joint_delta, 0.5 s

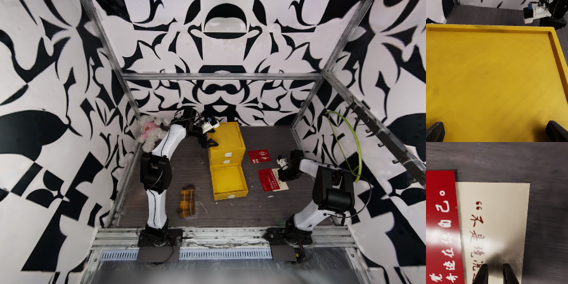R joints -12 97 51 -34 -6 -21, 303 -356 16, 19 6 -98, 15 -99 -3, 12. L joints -15 117 110 -50 50 50, 438 49 235, 13 -83 -55, -99 -15 0, 89. Camera -127 76 894, 63 -2 -78, -1 -100 2

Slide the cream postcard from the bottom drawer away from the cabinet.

R438526525479512435501 L501510497483480511501
